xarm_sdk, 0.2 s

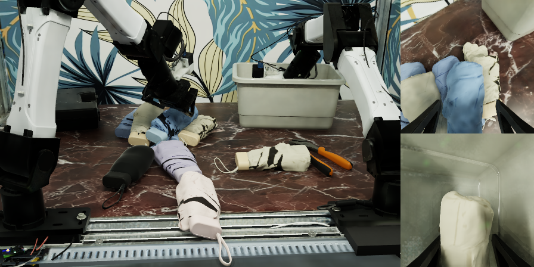R 596 -234 41, 37 38 -85, 93 -12 35, 72. L 422 53 83, 58 -29 -76, -54 -84 -9, 81. Camera -663 61 416, 94 -6 -35, -6 -100 0
right.set_servo_cartesian([595.7, -234.1, 40.8, 157.5, -23.2, 92.1])
right.set_gripper_position(648)
left.set_servo_cartesian([422.3, 53.4, 83.3, -173.1, -40.2, -37.0])
left.set_gripper_position(730)

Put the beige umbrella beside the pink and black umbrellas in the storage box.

right.set_servo_cartesian([595.0, -234.3, 37.5, 158.0, -23.0, 91.8])
right.set_gripper_position(652)
left.set_servo_cartesian([425.6, 58.3, 67.2, -173.4, -40.5, -36.2])
left.set_gripper_position(720)
